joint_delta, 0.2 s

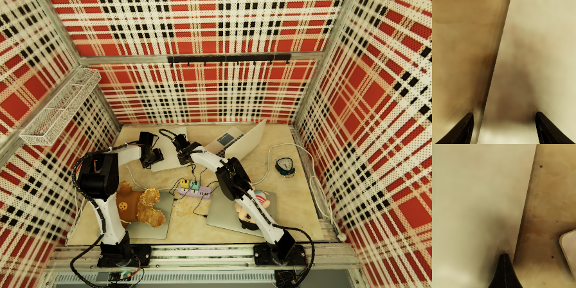R joints 44 150 130 -39 13 16, 476 100 29, 51 18 -84, 39 -92 4, 0. L joints -5 117 75 -23 -5 -30, 463 281 25, 42 4 -91, 40 -91 14, 68. Camera -130 -71 870, 64 1 -77, -1 -100 -2

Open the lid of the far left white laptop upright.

R501515517476503506500 L484506509499511490499
